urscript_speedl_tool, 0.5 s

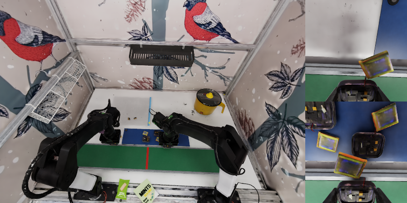R 93 745 319, 0 100 0, 100 0 -3, 49. L -218 739 329, 0 100 0, 100 0 1, 49. Camera 809, 1 75 66, 100 -1 0

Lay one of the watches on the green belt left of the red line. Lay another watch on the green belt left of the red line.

speedl(in_tool([-0.051, -0.095, 0.000, 0.00, -0.01, -0.02]), a=5) # right
rq_move(149) # right
speedl(in_tool([-0.051, -0.101, 0.000, 0.01, -0.01, 0.00]), a=5) # left
rq_move(148) # left
